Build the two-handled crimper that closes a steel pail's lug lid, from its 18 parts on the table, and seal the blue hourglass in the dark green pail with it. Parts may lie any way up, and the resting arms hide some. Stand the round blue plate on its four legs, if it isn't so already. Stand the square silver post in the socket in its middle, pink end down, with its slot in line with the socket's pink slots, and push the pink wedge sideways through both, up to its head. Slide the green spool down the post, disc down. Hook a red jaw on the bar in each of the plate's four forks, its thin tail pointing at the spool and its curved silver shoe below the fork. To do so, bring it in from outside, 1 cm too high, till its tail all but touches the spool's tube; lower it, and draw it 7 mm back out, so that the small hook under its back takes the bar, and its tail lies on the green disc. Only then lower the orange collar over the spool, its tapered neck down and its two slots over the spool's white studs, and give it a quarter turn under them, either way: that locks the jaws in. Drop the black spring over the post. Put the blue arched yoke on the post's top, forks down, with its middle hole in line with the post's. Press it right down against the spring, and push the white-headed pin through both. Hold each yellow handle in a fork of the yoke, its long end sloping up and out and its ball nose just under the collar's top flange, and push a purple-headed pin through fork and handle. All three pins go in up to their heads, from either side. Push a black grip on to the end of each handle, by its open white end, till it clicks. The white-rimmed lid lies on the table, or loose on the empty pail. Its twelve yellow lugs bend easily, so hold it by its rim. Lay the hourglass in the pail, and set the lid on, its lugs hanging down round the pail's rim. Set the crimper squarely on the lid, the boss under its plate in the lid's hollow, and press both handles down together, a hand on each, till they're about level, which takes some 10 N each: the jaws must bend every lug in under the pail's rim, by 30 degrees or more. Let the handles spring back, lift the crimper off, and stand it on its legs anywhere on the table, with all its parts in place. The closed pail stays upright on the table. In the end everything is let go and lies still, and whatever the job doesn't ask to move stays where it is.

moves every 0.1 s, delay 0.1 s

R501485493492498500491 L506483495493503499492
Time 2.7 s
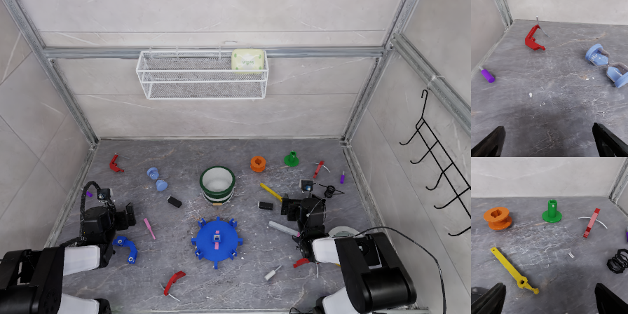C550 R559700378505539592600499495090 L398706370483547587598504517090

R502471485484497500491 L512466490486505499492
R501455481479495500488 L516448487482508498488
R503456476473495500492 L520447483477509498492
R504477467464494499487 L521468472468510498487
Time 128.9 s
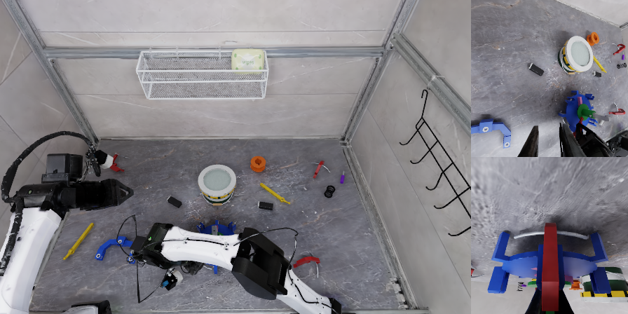C550 R476705330536585540427499568010 L425662355542574553589455492020

R500500498
hold
hold
hold
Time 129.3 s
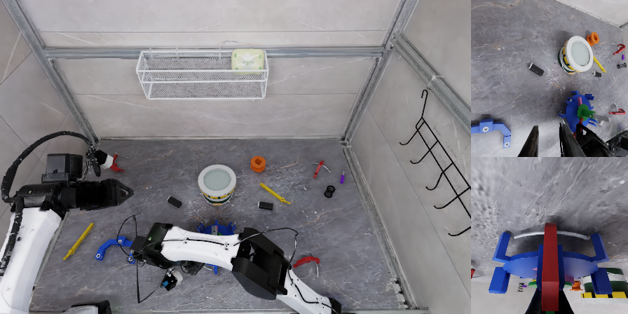C550 R476705330536585539427499569010 L425662355542574553589455492020

R500499499500500500514 L492507511502501503500
R499499499500500500508 L484513521503503505500
R500499499500500500506 L478520532504504506500
R496497499 L475522536506505507500
R493496496 L476519537508507507500
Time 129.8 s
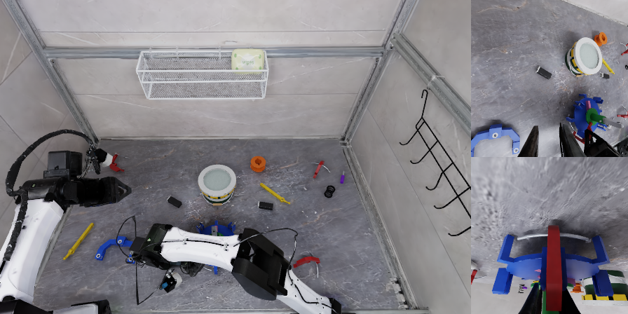C550 R476705329536586537427500569018 L420667361539576552591458492020

R490495492 L477516537509508507500
R489496490 L477517537509508507500
R489496489 L478515539510508507500
R491496490 L477511540511508508500
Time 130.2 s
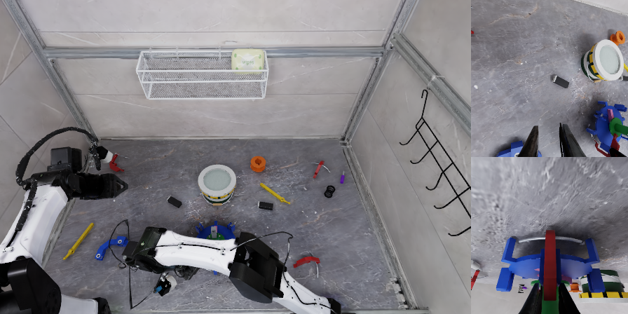C550 R472704325534586538427499568018 L412676371537577552593465487020

R497496495 L476509542512508508500
R502497499 L475509542512508508500
R505498503 L475511541511508508500
R506484503503501503500 L476512540511508507500
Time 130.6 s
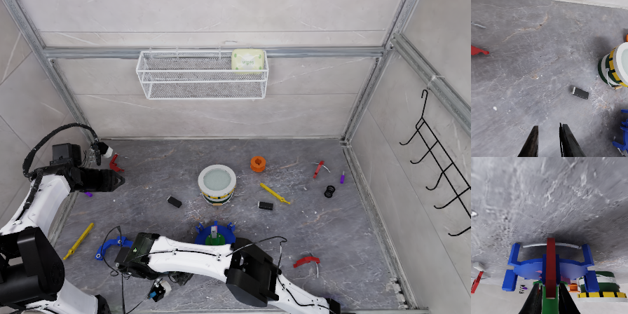C550 R470703322534586537427500568018 L405682382534576554594472479020

R507469502505501508500 L476512540510508507500
R509455501507501512500 L476512539510508507500
R505455502507501513500 L483506529508506505500
R505451503508501515500 L483507528508506505500
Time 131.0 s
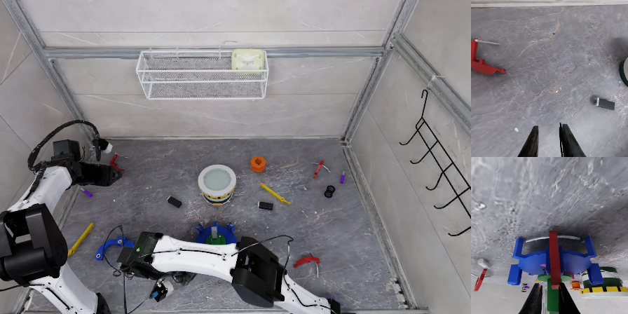C550 R472698321532587538428496569018 L397689392533576557594480472020

R507455505509502515500 L481509531508506506500
R510454506510503516500 L476513537509506506500
R511457509509506517500 L474518538508506507500
R512463511508509518500 L474519537508507507500
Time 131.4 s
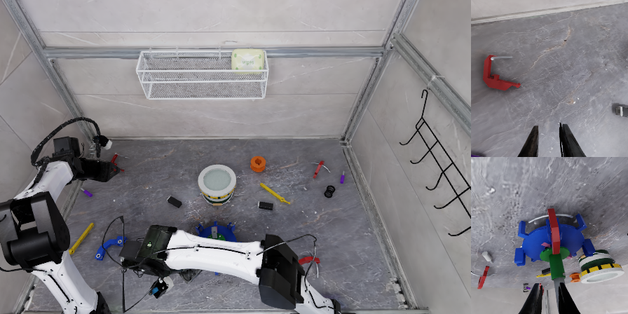C550 R475686320521589541430485570018 L391693401531575559594487467020

R514471513506511517500 L475517538508507507500
R515479515505513516500 L475516538509507507500
R515483517503515516500 L475517537508507507500
R515485517502516516500 L475519536508507507500
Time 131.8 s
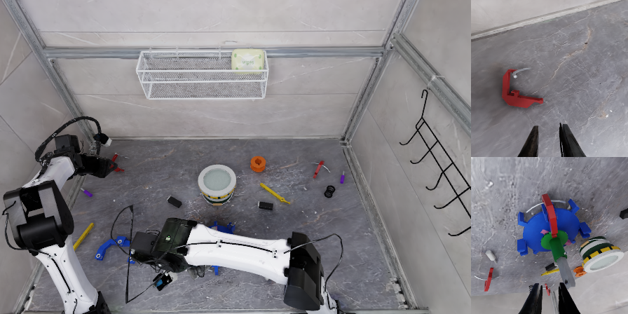C550 R479679321514590542439475575018 L384700413529573562592496462020

R514486516502516517500 L475520536507507507500
R514487515502516517500 L475521535507507506500
R514487514502516517500 L475521534507507506500
R516486516501519519500 L484516521504506504500
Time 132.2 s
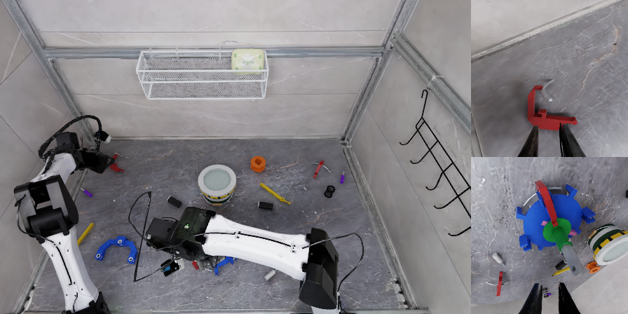C550 R486677325511592538453471583018 L376706425526571565590506457020

R518486517501521521500 L492510509502504502500
R521486519501523522500 L499505500500503500500
R521485519501523522500
R519485518501523523500
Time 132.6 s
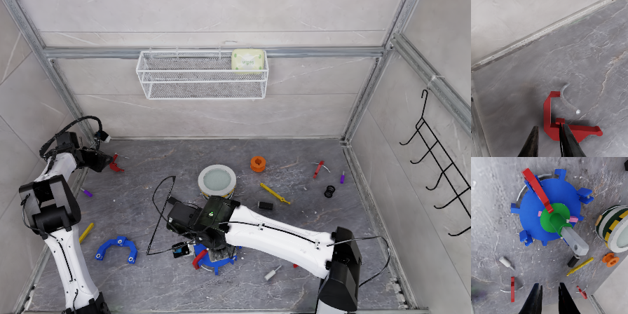C550 R494675328506594534475468592018 L372709428525571566588511455020

R518487518501523522500
R518487518501523522500
R518487518501522522500 L500503500
R518486519501522523500 L499505499
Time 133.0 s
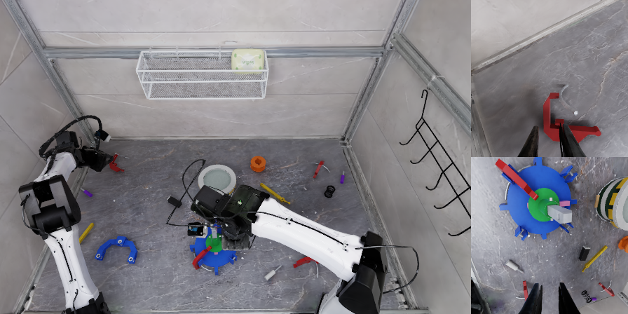C550 R502673332498595531502469595018 L373708429527570566588511453020

R518486519502523523500 L499505499
R517485519502523522500 L499503499
R517486519502522522500
R517486519502522522500
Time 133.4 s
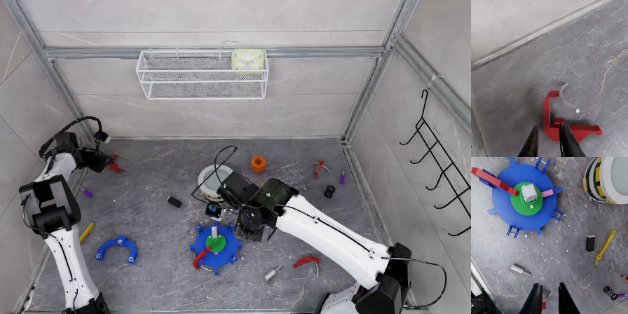C550 R510671336489595529528475592018 L372709428527571565588509453020

R519486519502522522500
R518485519503522522500
R518485520503522522500
R517485520503522521500
